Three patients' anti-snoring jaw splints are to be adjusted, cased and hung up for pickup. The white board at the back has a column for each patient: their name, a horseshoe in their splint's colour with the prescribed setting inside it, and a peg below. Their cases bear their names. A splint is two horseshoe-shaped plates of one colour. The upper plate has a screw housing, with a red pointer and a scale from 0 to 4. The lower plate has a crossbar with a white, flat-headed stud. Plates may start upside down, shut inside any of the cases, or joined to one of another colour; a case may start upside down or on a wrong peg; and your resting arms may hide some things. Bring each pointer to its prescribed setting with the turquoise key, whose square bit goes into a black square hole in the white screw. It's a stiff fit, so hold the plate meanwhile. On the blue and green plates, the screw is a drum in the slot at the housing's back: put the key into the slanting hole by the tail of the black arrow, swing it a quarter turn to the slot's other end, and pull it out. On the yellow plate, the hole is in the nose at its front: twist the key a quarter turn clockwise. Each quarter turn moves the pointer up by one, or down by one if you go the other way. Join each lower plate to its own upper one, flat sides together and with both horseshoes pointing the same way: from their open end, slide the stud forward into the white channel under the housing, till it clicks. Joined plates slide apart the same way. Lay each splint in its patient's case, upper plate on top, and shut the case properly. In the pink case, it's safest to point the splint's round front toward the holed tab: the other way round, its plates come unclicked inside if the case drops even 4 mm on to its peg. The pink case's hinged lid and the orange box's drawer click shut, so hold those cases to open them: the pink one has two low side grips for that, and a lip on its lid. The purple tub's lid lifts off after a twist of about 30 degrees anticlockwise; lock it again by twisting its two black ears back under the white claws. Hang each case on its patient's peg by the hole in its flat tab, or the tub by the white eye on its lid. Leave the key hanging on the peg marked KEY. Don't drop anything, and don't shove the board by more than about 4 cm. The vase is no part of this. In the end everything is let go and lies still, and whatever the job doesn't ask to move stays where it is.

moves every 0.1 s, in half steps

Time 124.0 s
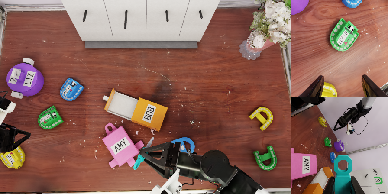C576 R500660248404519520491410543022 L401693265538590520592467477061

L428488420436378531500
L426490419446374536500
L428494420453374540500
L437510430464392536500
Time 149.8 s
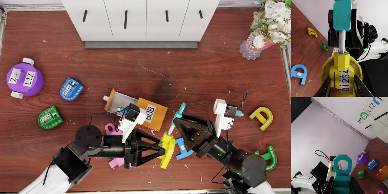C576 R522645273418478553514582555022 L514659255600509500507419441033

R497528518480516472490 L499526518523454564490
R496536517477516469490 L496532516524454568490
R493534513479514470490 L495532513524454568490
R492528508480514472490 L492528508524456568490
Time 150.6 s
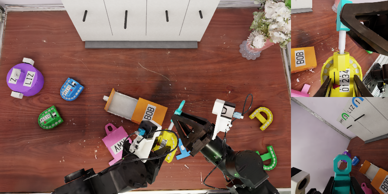C576 R522648275427503568541582540022 L514661257564558550575464445033

R498508501490508483490 L495512505519470546490
R498506500491506487490 L495508505514476535490
R498500500496502493490 L495502503508486518490
R500494502 L497498503506492510490
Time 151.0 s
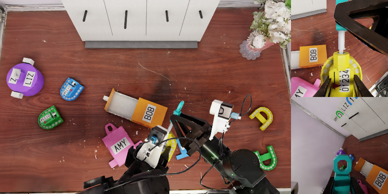C576 R522650275429510569546581537022 L513663256549564559585480451034

R501490504501498502490 L499496504503494505490
R502488507502496507490 L499496504503496505490
R505482514502494507490 L499496504503496505490
R507476520504494509490 L499498504503496505490
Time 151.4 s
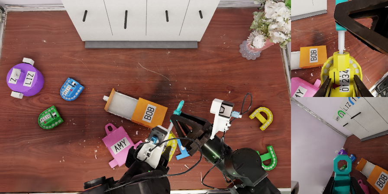C576 R522649275427508567544581539022 L514662257549564560585481451034

R512470528502496509490 L497502503503496505490
R514464535502498507490 L496504501
R514462533503502505490 L494504499
R511466523503500505490 L497504497
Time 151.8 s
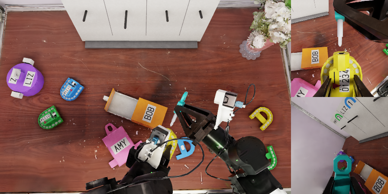C576 R525649281427509568544582536022 L514661257547563562586483453034

R502464507505496505490 L497506497
R499466504507496506490 L497508497
R499472504505498505490 L499506498
R501474504505500505490 L499506498
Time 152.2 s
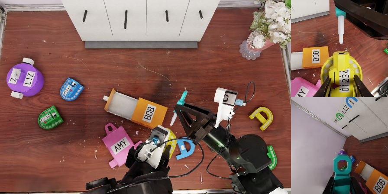C576 R524648281426509567543582537022 L513662257546564562587483453034

R501472502507500506490 L500504498
R503470503507500506490 L500504498
R501472502507500506490 L500504498
R501476502505500505490 L500504498
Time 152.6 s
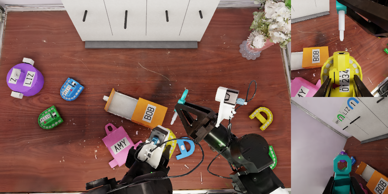C576 R525647281426508567543582538022 L513662257546564562587483453034

R500484500
R500490500
R500494500 L500504498
R502496500
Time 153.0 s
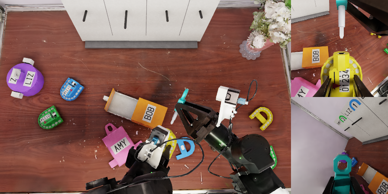C576 R524645281426506566542582539022 L513662257546564562586483453034

hold
hold
hold
hold
R508486508508500502490 L502500507493504488490
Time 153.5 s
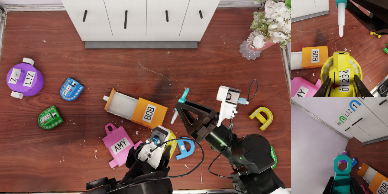C576 R525645282426505567541582539022 L514662257547564561586482452034

R515472514515498506490 L507496512488506476490
R536434536534494511490 L522484528479520445490
R547406551552488513490 L535462542472528414490
R554384557568482507490 L551440550474548390490
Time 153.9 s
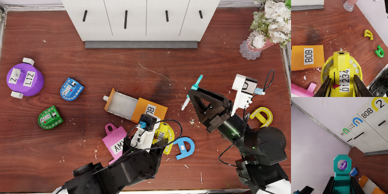C576 R531638289427495569539579547022 L512666261558562552581464453034

R548368547579476499490 L573420545484566378490
R529392518572476494490 L587402541503588377490
R512424495560478491490 L591390533520602379490
R494472476537482493490 L580384527545614396490
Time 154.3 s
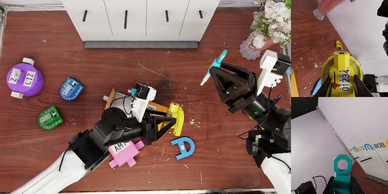C576 R540621297422472557534557575022 L522666276594524525534423446033

R487500478520488495490 L564376523565620407490
R491512487507494498490 L544374513573604426490
R495520497 L520382495574586445490
R499528504492500498490 L499410465558558465490
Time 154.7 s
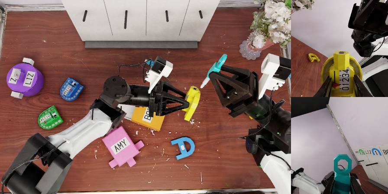C576 R539618294420468550532548582022 L531654285598490485482434427033

R498530508490500498490 L490442460540536479490
R498532510488500499490 L489476470523518491490
R498530508490500499490 L495492486512510495490
R500524508492502500490 L497498495507504498490
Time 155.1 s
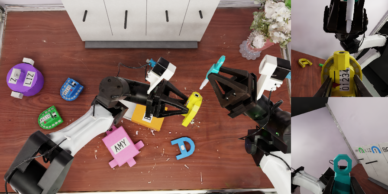C576 R539620294419469551532550581022 L530649280595487472470444423033

R500516508494502499490 L498498500507502498490
R500504506
R501502504
L503500505
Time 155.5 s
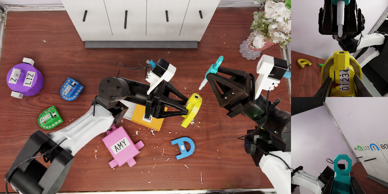C576 R539622295419471551532552579022 L530649280595487471468445422033

L501498502
R501496502
R502496500
R502494500
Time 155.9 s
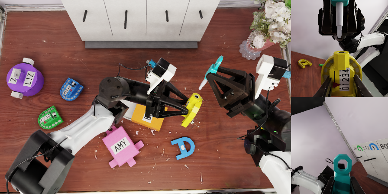C576 R539622295419471552532552579022 L530649280595486471468446422033

R502494500
R500496500
R500496500
R500496500
R500496500
R500496500
R500496500
R500496500
R500496500
R500496500
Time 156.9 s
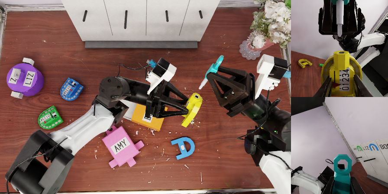C576 R539622295420471552533552579022 L530649280595487471468446422033

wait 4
R500500498
R503502497
R504504493500500502490
R505508489
R502512486
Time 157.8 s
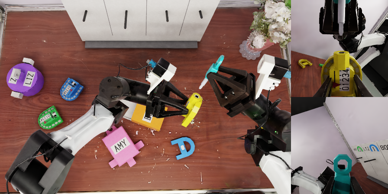C576 R539621295420470552533551580022 L530649280595487471469446422033

R500520484
R500520485
R498518483
R498516483
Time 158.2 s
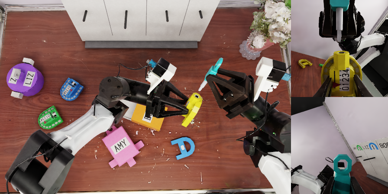C576 R539624294420471552533551579022 L530649280595487471469446422033

R500514484
R498512485
R498510485
R496508484
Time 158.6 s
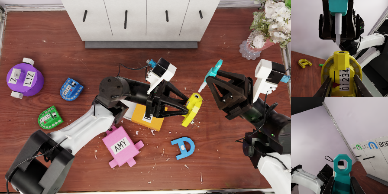C576 R539625294420471553533552579022 L530649280595487471469446422033

R498508485
R497506487
R497506487
R497506487
R497506487
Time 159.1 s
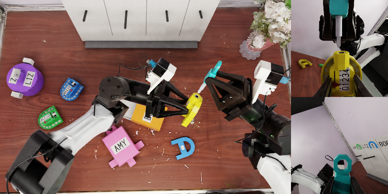C576 R539626293420471552533552579022 L530649280595487471469446422033

R499504489
R500502494
hold
hold
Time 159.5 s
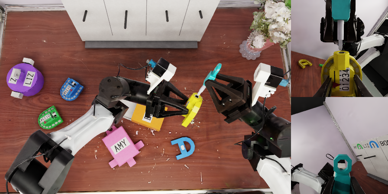C576 R539626292420470552533551579022 L530649280595486471469446422033

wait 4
R498500500498500500490
R496502499
R496504499496500499490
R497508503494500499490
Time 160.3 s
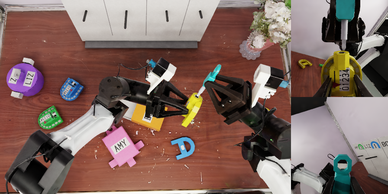C576 R538625291420470551532551580022 L530649280595486471469446422033

R497514503494500499490
R497518503494500499490
R496520501
R496520499
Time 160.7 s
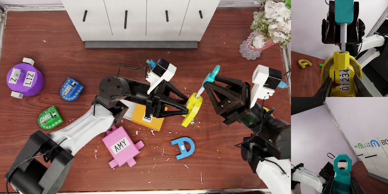C576 R538626291420470552532552579022 L530649280595487471469446422033

R496518499
R495518497
R492518498497496495490
R492518498497496495490
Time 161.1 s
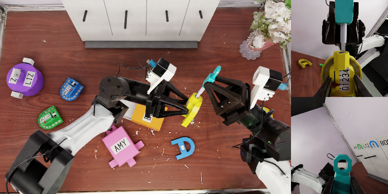C576 R538626291421469553533552579022 L530649280595487471469446422033

R492518498497496495490
R492518498497496495490
R492518498497496495490
R492518498495496495490
R494514500495496495490
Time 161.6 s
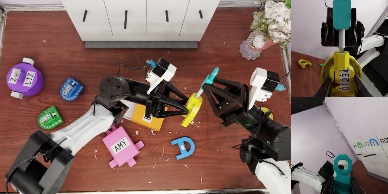C576 R538628290420471553533552579022 L530649280595487471468446422033

R498504501
hold
hold
hold
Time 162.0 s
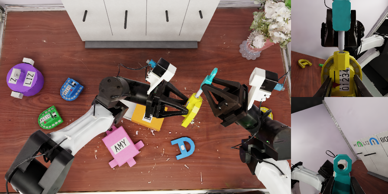C576 R537629290420471553533553578022 L530649280595487471468446422033

hold
hold
hold
hold
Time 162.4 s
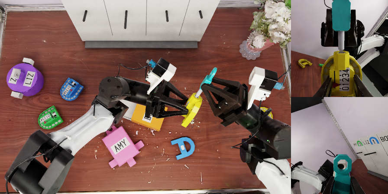C576 R537629291419472552533553578022 L530649280595487471469446422033

hold
hold
R500498500502502500490 L502500500501494502490
R500498500500504500490 L501500502505488505490
R500498500499510498490 L501500502509472513490
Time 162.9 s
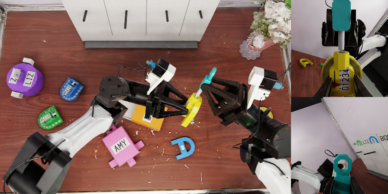C576 R537629291419473553533553578022 L530650280596488474472445421033

R500496500498516493490 L501498504515456520490
R501498502496520491490 L500500506520444526490
R502506507492524490490 L503506513525436531490
R502518515488526489490 L504518517524432535490
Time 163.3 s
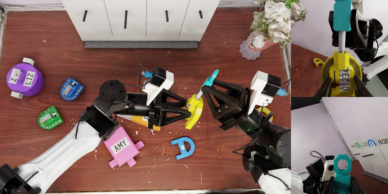C576 R537626288423475558541550576022 L530646278600500498498451413033

R503526519485526488490 L503526519523432539490
R501526519485526488490 L501526519523432539490
R500522515485524488490 L500524516523434539490
R499520510487524486490 L498522514523434539490
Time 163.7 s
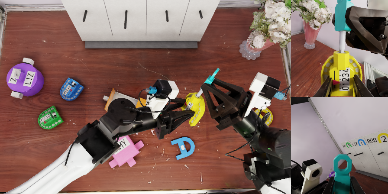C576 R538627290429481568552551569022 L530647280595514528531461413033

R498516508487522486490 L498518514526434537490
R498514508488522489490 L497516514524436537490
R500506506490522489490 L497510514524438535490
R501498504496516493490 L499502512518452527490
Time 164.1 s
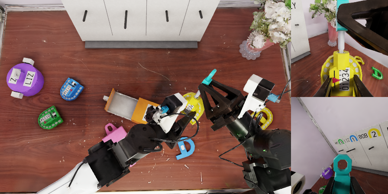C576 R537630290436492576563551558022 L530650279575527561566481427033

R503492503499512496490 L499494512515464520490
R505492505500508500490 L502496515509480513490
R504496507 L504500516506488508490
R506494508503502503490 L507500514505494503490
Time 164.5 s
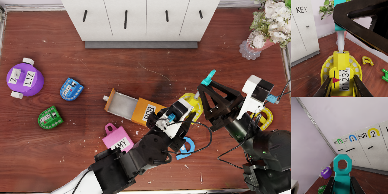C576 R536630290436493577564551557022 L529650279567529569573489433033

R506488508505498505490 L507498512504496501490
R509478513506494508490 L509498513
R511468515506494508490 L510498511
R513454520506496508490 L508496508
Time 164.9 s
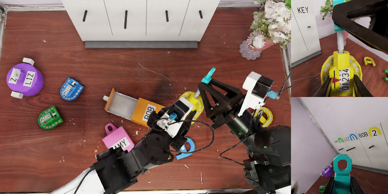C576 R537630291434494575562552559022 L529650280565528570575490434033

R515440520509498506490 L505496503
R516444517509500506490 L504500501
R512460511505500505490 L505504497
R503478505 L505506495
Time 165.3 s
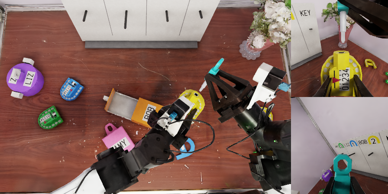C576 R539623294435491575562551560022 L529649281565527571575490435033

R500484502 L505506495
R501486502 L505506497
R501484502 L505504497
R502482500505500505490 L503502497
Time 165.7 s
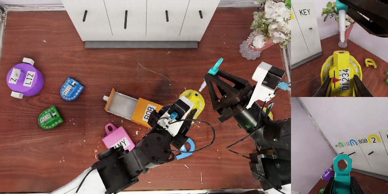C576 R539624294434492575562552560022 L530649281565528571575491435033

R502482500505500505490 L503500497
R502482500505500505490
R502482500505500503490
R502484500505500503490
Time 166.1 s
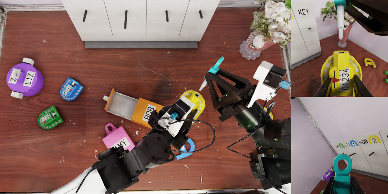C576 R539623295435490575561552560022 L530649280565528570575490434033

R500488498
R500494500
hold
hold
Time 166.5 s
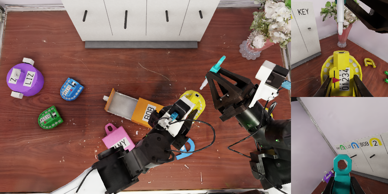C576 R539621294435488575560552561022 L530649280566528570575490434033

hold
hold
R501516511503506497490 L486502498499496504490
R502528523506512493490 L472502495498494508490
R507562555513530483490 L433506489494488515490
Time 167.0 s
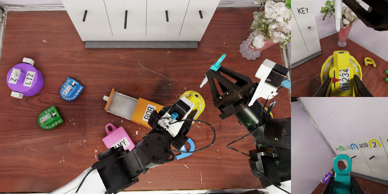C576 R539622296436487576562550560022 L529650280565529570575491434033

R510598583517546473490 L395508483492484523490
R515626603519558466490 L357510478491478529490
R523626611523566460490 L338524479489472536490
R534608610527572457490 L338544479485470544490
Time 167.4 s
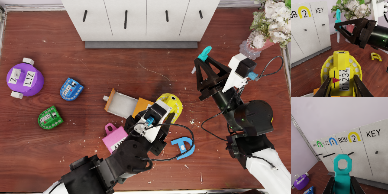C576 R538644313453495588582536545021 L512645277557535574580495441033

R537592606530572456490 L344558479484472547490
R540586603528572454490 L374562482483478541490
R540576603526572453490 L399560484487482536490
R534550593524562461490 L435552490489488528490
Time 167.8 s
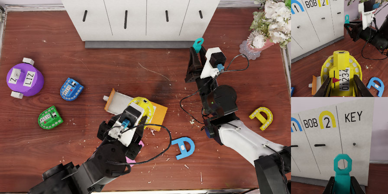C576 R540665331481497598597511519022 L497647274545546577585503448033

R531536582521552468490 L456546493493490521490
R527514554516536479490 L468536496494492515490
R521504532512522486490 L471528499497492512490
R514498510506512491490 L473526499498492510490
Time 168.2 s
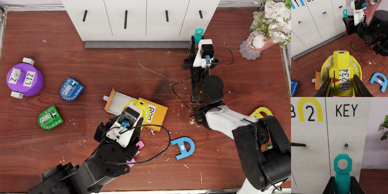C576 R542668340496491600600500504022 L495649274543549576585506448033

R510500502503508495490 L475524500498494510490
R506506500501506496490 L480520499498494508490
R504510499 L485510500499496504490
R504512499 L492502500
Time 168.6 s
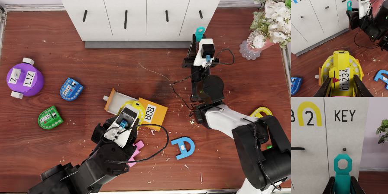C576 R543667340498489599600500502022 L492652274539551577586509450033

R502514500
R502514500
R502510500
R502504499
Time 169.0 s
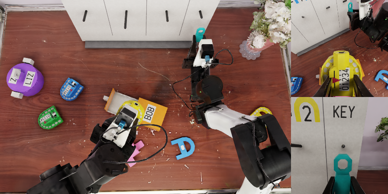C576 R544669341499490599600499501022 L491652274538551577587509451033

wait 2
R500496502
R501492504
R501478513
R501464521
R497464526
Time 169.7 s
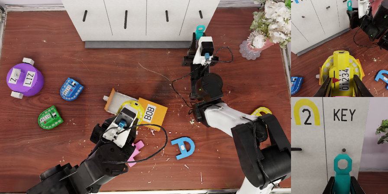C576 R543667342499489599600499500022 L491652274538551577587509451033

R501470527
R503478521
R500488516
R498496516
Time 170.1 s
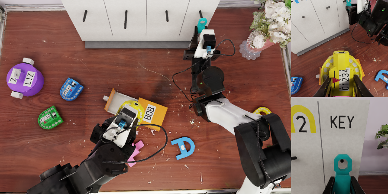C576 R544663346501489599600499499022 L491652274538551577587509451033

R496502517
R496506517496496499490
R496514516494496499490
R496518516494496499490
